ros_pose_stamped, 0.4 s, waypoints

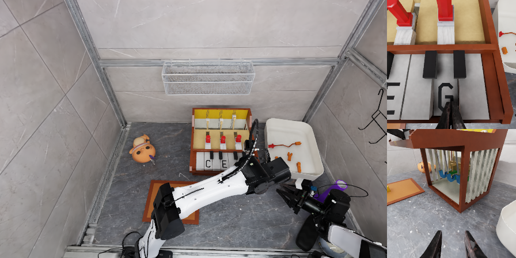R 268 -224 132, 60 78 -15, 79 -61 -2, 29. L 286 -53 243, 70 3 -72, 3 -100 -1, 3. Camera -102 92 877, 67 7 -73, 8 -100 -2
right_pose: {position: {x: 0.2680, y: -0.2245, z: 0.1323}, orientation: {x: -0.683, y: -0.328, z: -0.583, w: 0.293}}
right_gripper: {position: 0.0294}
left_pose: {position: {x: 0.2860, y: -0.0529, z: 0.2430}, orientation: {x: -0.927, y: -0.011, z: -0.375, w: 0.011}}
left_gripper: {position: 0.0029}

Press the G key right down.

right_pose: {position: {x: 0.2682, y: -0.2245, z: 0.1326}, orientation: {x: -0.683, y: -0.328, z: -0.583, w: 0.293}}
right_gripper: {position: 0.0298}
left_pose: {position: {x: 0.2744, y: -0.0282, z: 0.2788}, orientation: {x: -0.937, y: -0.019, z: -0.349, w: 0.002}}
left_gripper: {position: 0.0036}
